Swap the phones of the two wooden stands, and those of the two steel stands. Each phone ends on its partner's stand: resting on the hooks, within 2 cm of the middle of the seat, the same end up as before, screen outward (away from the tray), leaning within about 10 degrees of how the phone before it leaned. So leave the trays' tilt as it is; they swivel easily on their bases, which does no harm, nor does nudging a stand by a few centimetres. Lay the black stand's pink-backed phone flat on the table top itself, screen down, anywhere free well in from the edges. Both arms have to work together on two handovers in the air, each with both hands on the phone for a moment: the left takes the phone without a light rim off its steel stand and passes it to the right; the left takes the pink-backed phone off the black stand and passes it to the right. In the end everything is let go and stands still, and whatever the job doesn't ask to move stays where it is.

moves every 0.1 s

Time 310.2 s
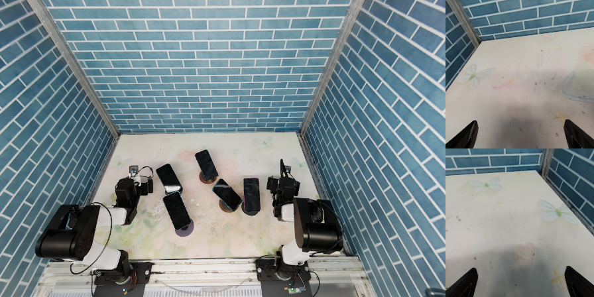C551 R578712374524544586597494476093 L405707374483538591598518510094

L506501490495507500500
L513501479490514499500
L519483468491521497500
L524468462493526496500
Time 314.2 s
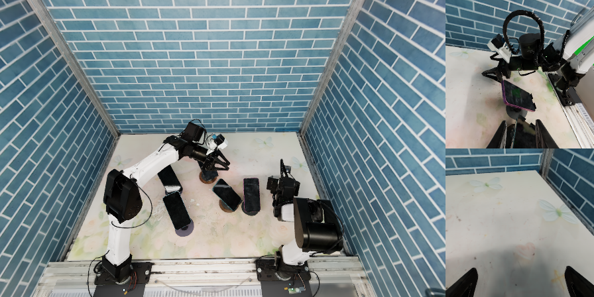C551 R578712374524544586597494476093 L511670362590535473483472406032

L515514490498511498500
L518515492499511498500
L517517490497510499500
L513511489497509498500
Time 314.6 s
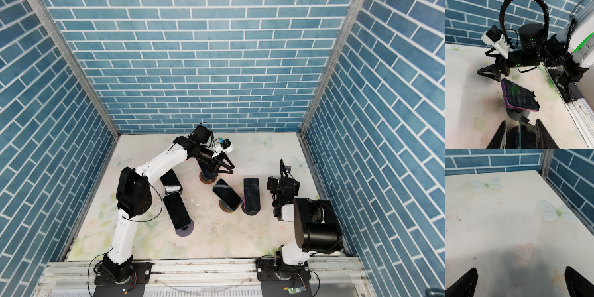C551 R578712374524544586597494476093 L516677362587536467477472407032

L508507489497507498500
L504504490498505498500
L503503490498504498500
L503505491497504499500
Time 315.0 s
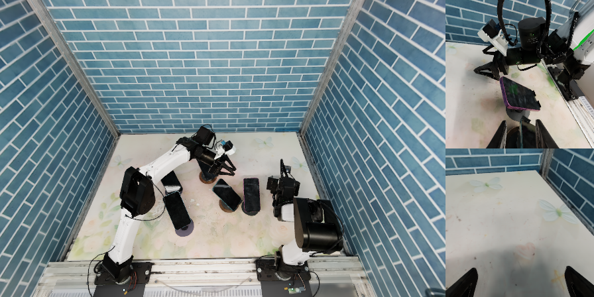C551 R578712374524544586597494476093 L518679362587537466476471407032

L503508491497504499500
L503510491497504499500
L503512491497504500500
L503512491497504500500
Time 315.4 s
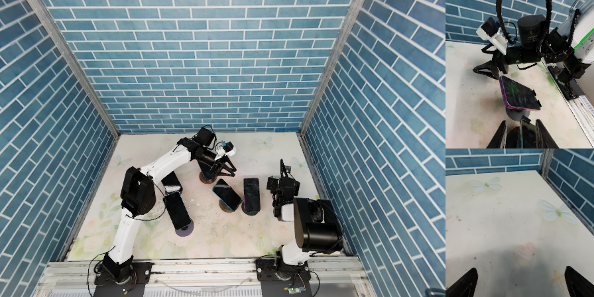C551 R578712374524544586597494476093 L518680362586537465475471408032

L503510491497503500500
L502507492497503500500
L502505492497503499500
L502503493497503499500
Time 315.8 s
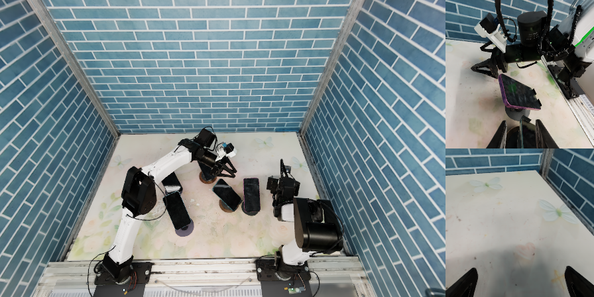C551 R578712374524544586597494476093 L518682361586537465475471408032

L502503493497503499500
L501503493497503499500
L501501494498502499500
L500499496
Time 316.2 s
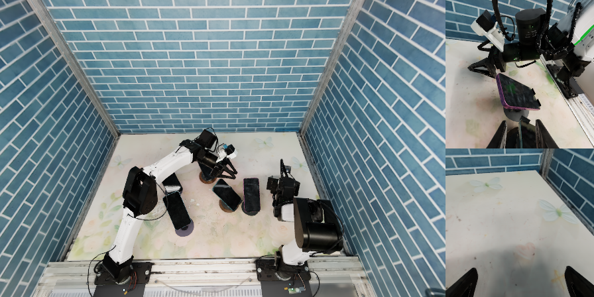C551 R578712374524544586597494476093 L519683360585537463473470408032

L499498497
L499499498
L499499498
hold
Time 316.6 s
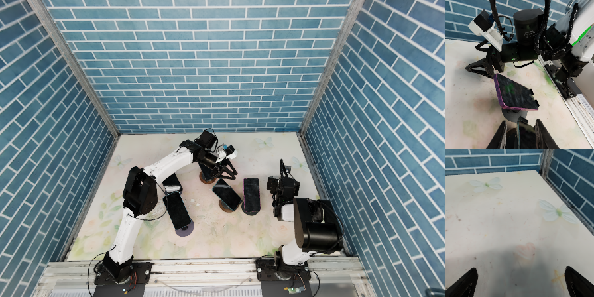C551 R578712374524544586597494476093 L519683360585536462472469409032

L499498500
L499497500
L500497500
L500497500
L500497500
L500497500
L502498501493497503500
L504500501485494506500
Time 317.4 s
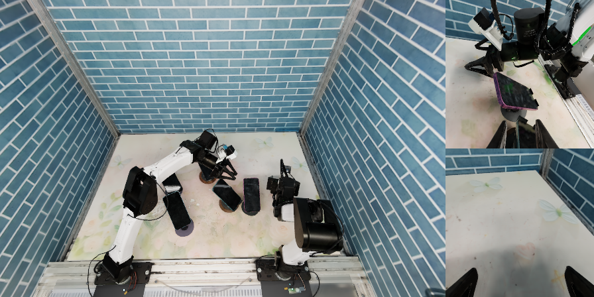C551 R578712374524544586597494476093 L519684359585536462473468409032

L506502502479492509500
L509505502476491510500
L510507504476491510500
L511509506476491509500
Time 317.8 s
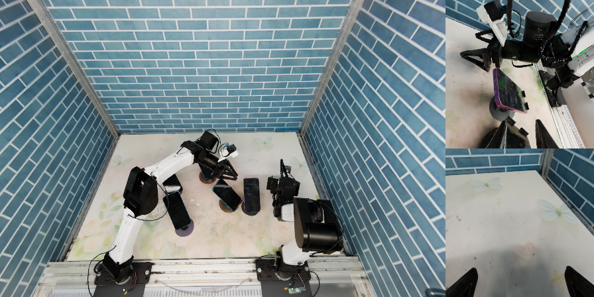C551 R578712374524544586597494476093 L520684359585535461485445418032

L511512509477490510500
L510513512478490510500
L516514510480490509500
L522515507481490508500
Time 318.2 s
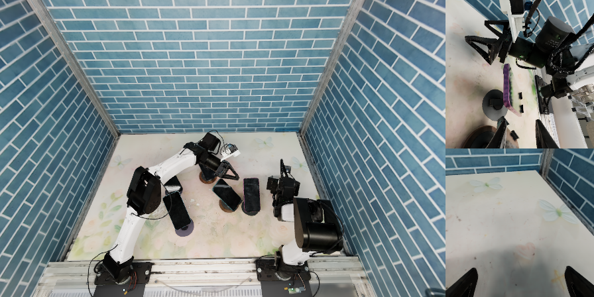C551 R578712374524544586597494476093 L522687360585535461499427432032

L527516503486492506500
L527519501492494505500
L523523502496495504500
L518524504498496504500
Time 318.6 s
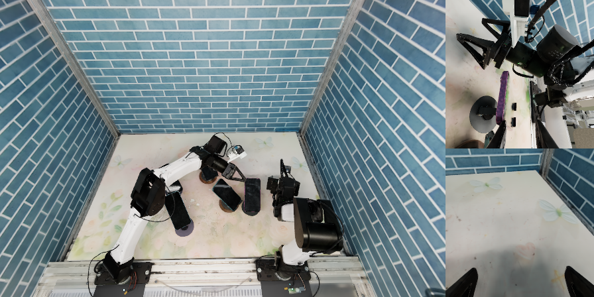C551 R578712374524544586597494476093 L529688357585533460502421439032

L515523505499496504500
L513521505501496503500
L513519505502496503500
L510516506502496502500
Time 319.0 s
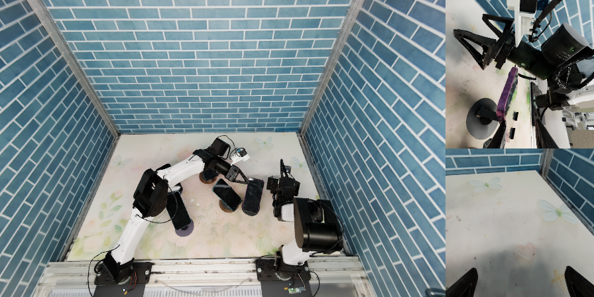C551 R578712374524544586597494476093 L532691356585533459503420441032

L509516505502497502500
L508517504501498502500
L508518502
L507518503
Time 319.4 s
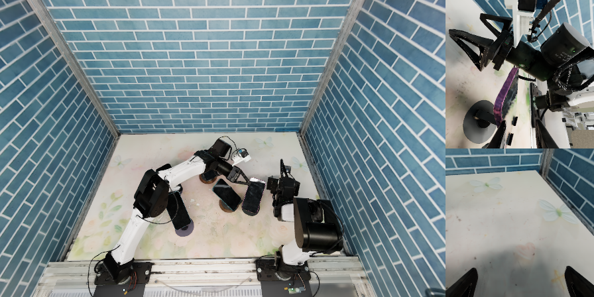C551 R578712374524544586597494476093 L534691355585533459503419441031

L505517505
L504516507501498502500
L503515508501498502500
L503515508501498502500
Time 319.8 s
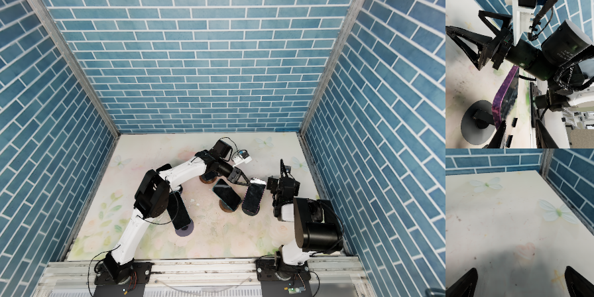C551 R578712374524544586597494476093 L534692354585533458503419441031

L503514508502498502500
L503511508502498502500
L503506508503498501500
L502498506503499500500
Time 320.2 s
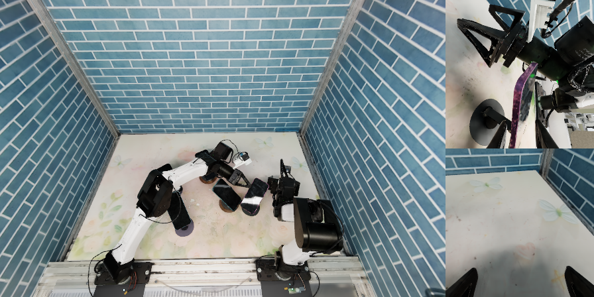C551 R578712374524544586597494476093 L535697355584535460506419442031

L501493503503499499500
L500494501
L499497499
L499497499
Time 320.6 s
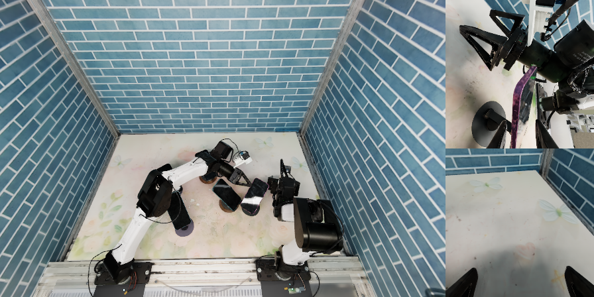C551 R578712374524544586597494476093 L535696356585536461506420440031

L499497499
L499497499
L499497499
L499497499
L499497499
L499496499
L500495499
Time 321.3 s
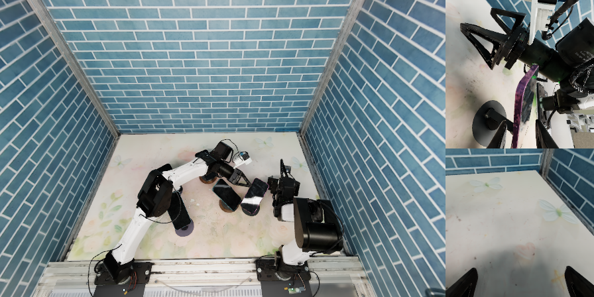C551 R578712374524544586597494476093 L535697356585536461506420441031

L500494499
L500493500
L500494500
L500497500
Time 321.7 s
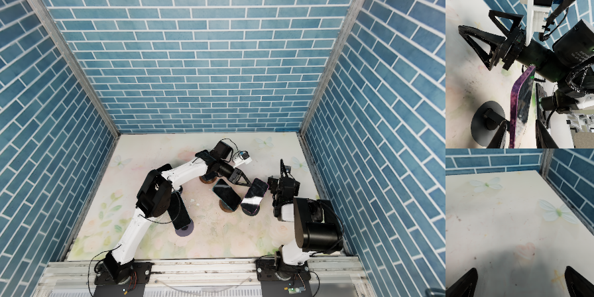C551 R578712374524544586597494476093 L535696356585536461506420440031

hold
hold
hold
L500501500499500500493
L500501500499500500493
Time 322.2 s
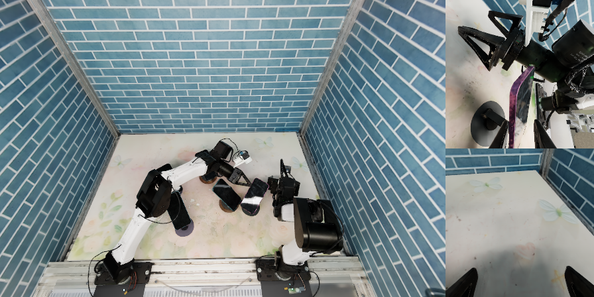C551 R578712374524544586597494476093 L535695356585536461506420440027

L500501500499500500486
L500501500499500500486
L500501499499500500488
L500501499499500500492
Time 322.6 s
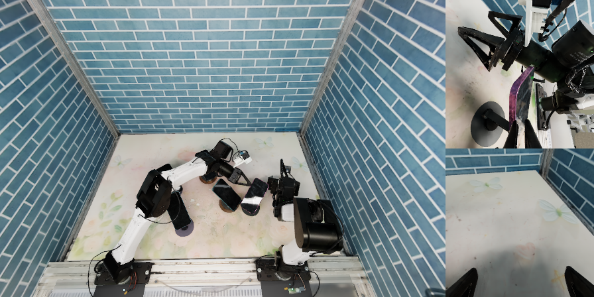C551 R578712374524544586597494476093 L535695356585536461505420440008

L500501499499500500494
hold
hold
hold
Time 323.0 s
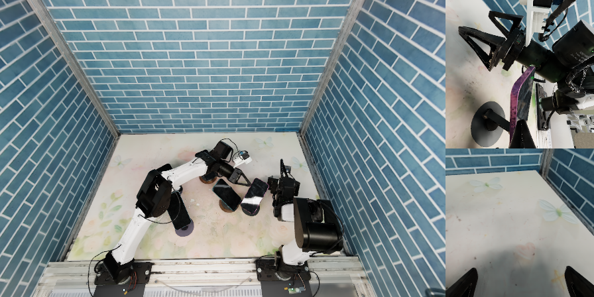C551 R578712374524544586597494476093 L535696356585535461506420440000

hold
L499496504501501499500
L498492508502501498500
L499488511
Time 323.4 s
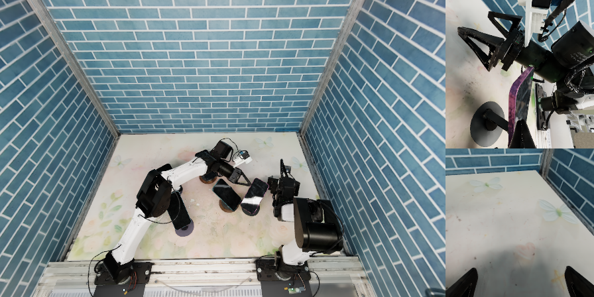C551 R578712374524544586597494476093 L535694356585535461505421439000

L499486514502501499500
L502481515500498502500
L503482512497496505500
L507484511501491506500
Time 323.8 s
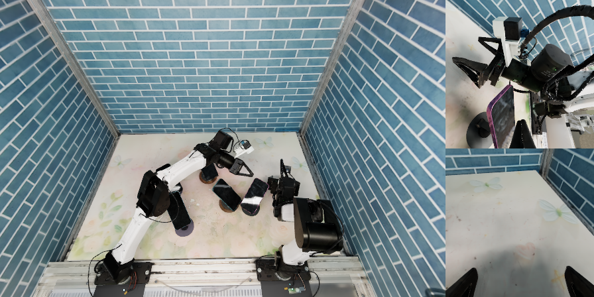C551 R578712374524544586597494476093 L537680360587533464502424435000

L510486512507485506500
L508485511514483505500
L507469509522483502500
L506454507528485498500
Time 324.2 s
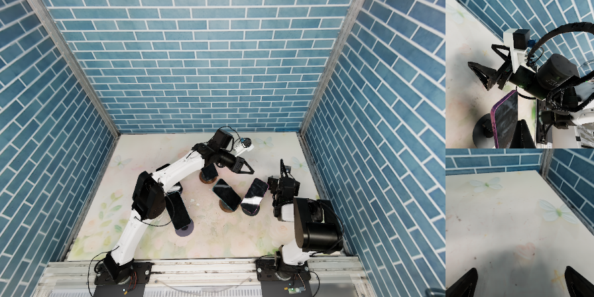C551 R578712374524544586597494476093 L537676361589541478515431430000

L504451509531486496500
L501459511532487496500
L500467513533488496500
L498474513533490496500
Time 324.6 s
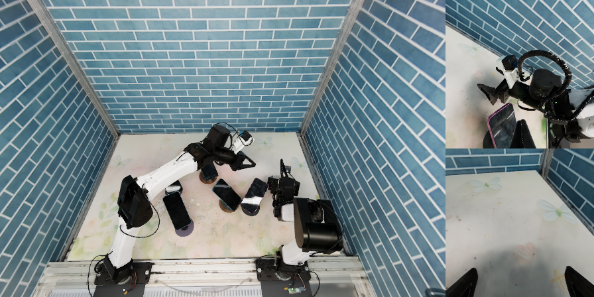C551 R578712374524544586597494476093 L537663360591541498520451415000

L498474513534491496500
L497473512535493495500
L496470511536495495500
L493471512537496495500
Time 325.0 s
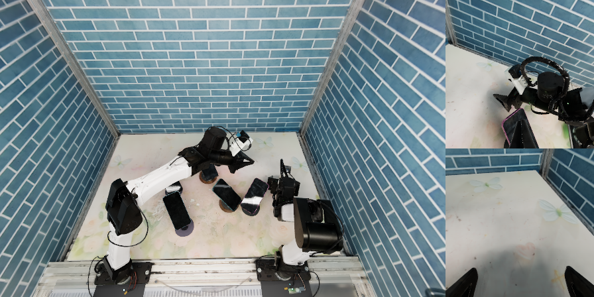C551 R578712374524544586597494476093 L534658360592537512522475406000

L491472514537496495500
L489476513537497496500
L489477511537498496500
L488480510538499497500
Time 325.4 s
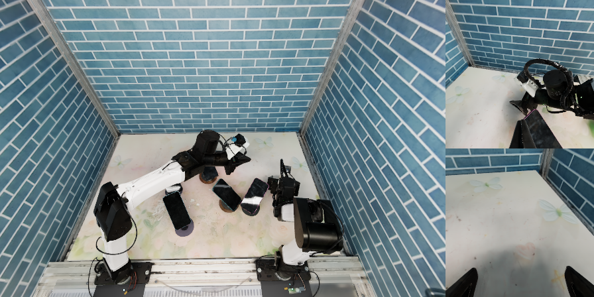C551 R578712374524544586597494476093 L530655360593531520520503402000

L488482509538499497500
L488486508538499498500
L488490507537499498500
L490494505537500499500
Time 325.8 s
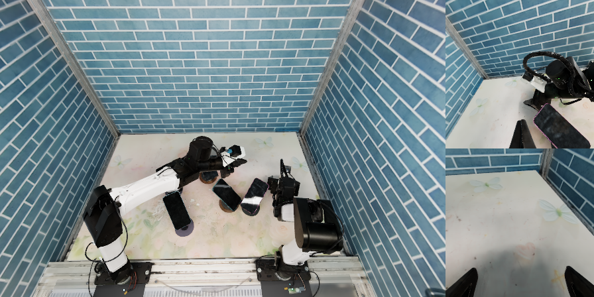C551 R578712374524544586597494476093 L527656358594525524515532406000

L493496504537500500500
L494498505536500501500
L494499505535499502500
R493504491492499503500 L494500506535498503500
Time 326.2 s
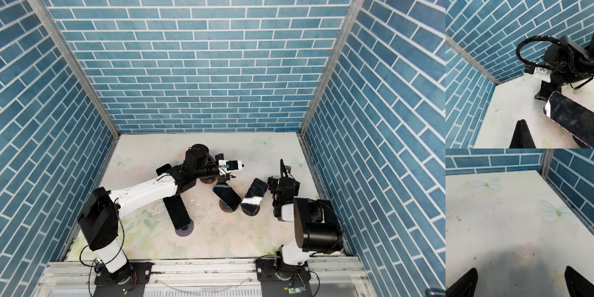C551 R578712374524545586597494476093 L524661356594522527510557419000

R486509482484497506500 L494500506534498504500
R477497477480495508500 L494500507533497505500
R471486477480493510500 L495500506531497505500
R474486480481493510500 L497497506526496504500
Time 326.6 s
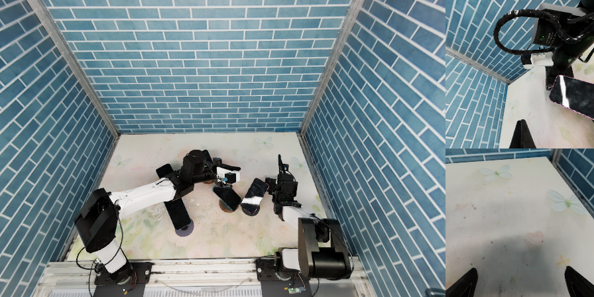C551 R571707370516556581598497482093 L521665356593522531503577436000

R474488478480493510500 L498497505523496504500
R473490476479492510500 L498496505521496504500
R469481476480491511500 L497499504521496504500
R476482481486493509500 L498497505517496503500
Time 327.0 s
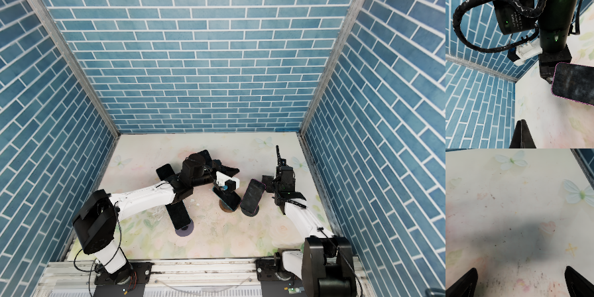C551 R565702366508568573599502488093 L520667355592522534499586449000

R476479482486493509500 L497498505517495503500
R474479480484492510500 L497498505518494504500
R469471481484490511500 L496500504520494505500
R467467481483489512500 L496501504521493506500
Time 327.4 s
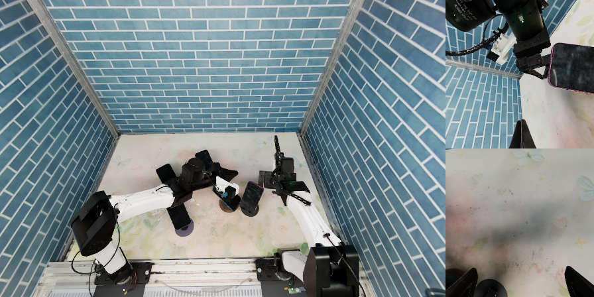C551 R557690364495576565599510496093 L519670354590523538493592462000

R466471477481489512500 L495501505522493507500
R471481476480490511500 L495499506520493507500
R471483473479491511500 L494499506521491507500
R470482472477490511500 L492499505522490508500
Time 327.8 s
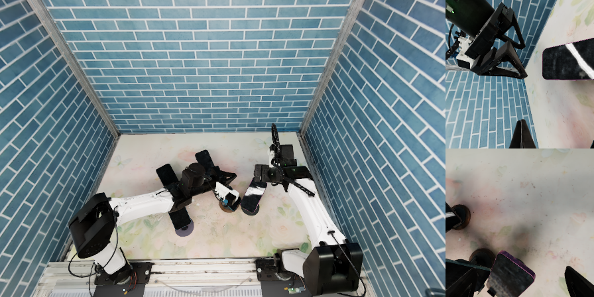C551 R549680361481583553598519504093 L517673353586525545484596477000

R473483475481492510500 L493499504519491507500
R471481475481492510500 L493499505519490507500
R470480472479492510500 L493499506520488508500
R472481476481492509500 L493499506518489507500
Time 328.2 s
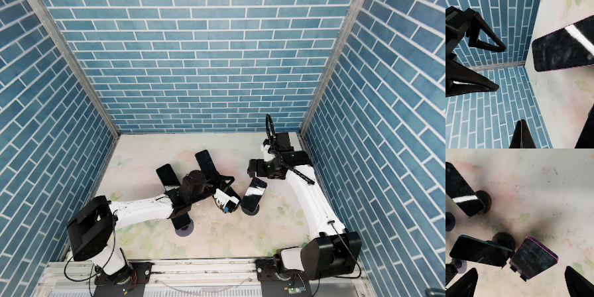C551 R540672358470587539595528509093 L516677351582526552475596491000

R471480478483493509500 L493499505517488507500
R472484477484494508500 L492498507515488506500
R472484480485494507500 L493497506514488505500
R476486483487495506500 L494496506512489504500
